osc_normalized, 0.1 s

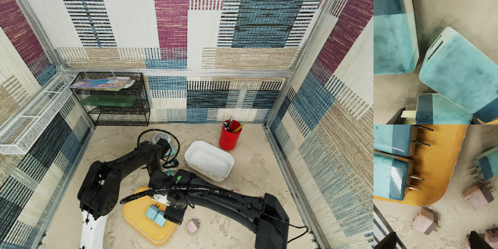R 182 4 124, 7 5 -100, 94 -34 5, 74. L 356 115 21, -2 1 -100, -91 -41 2, 60. Camera -44 -18 840, 69 -2 -73, -2 -100 1

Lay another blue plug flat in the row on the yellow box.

[0.023, -0.058, -0.003, -0.004, -0.002, 0.023, -0.63, -0.012, 0.011, 0.050, 0.000, -0.002, -0.011, 0.57]
